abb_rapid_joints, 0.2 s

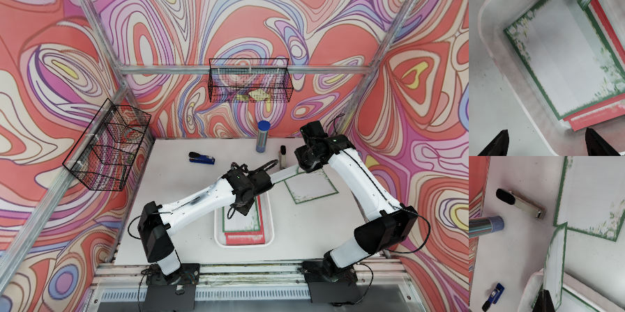R joints 18 92 97 -70 8 84, 358 -217 250, 45 -1 -89, -83 -36 -42, 1. L joints -59 97 91 -79 -21 -26, 216 60 189, 34 11 -93, -48 -83 -27, 67. Camera -123 64 882, 64 0 -77, -1 -100 0
T_ROB_R: MoveAbsJ [17.9,91.6,96.5,-70.1,8.3,84.4], vmax, fine, tool0;
T_ROB_R: g_MoveTo 0.9;
T_ROB_L: MoveAbsJ [-58.9,96.5,91.0,-79.4,-20.7,-25.7], vmax, fine, tool0;
T_ROB_L: g_MoveTo 67.3;

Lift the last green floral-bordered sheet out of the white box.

T_ROB_R: MoveAbsJ [11.0,91.9,97.5,-73.7,3.1,79.0], vmax, fine, tool0;
T_ROB_R: g_MoveTo 0.0;
T_ROB_L: MoveAbsJ [-56.5,96.9,86.0,-78.3,-13.1,-37.3], vmax, fine, tool0;
T_ROB_L: g_MoveTo 72.2;
